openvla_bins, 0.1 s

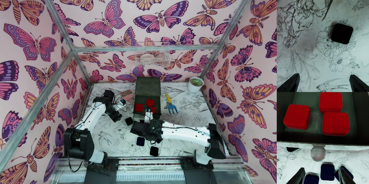R 62 199 749, 3 -7 100, 100 1 -3, 56. L -165 172 848, 20 48 86, 65 59 -48, 81. Camera 898, -2 -63 -78

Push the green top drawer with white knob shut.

128 128 128 128 128 129 153 128 128 128 128 128 128 223
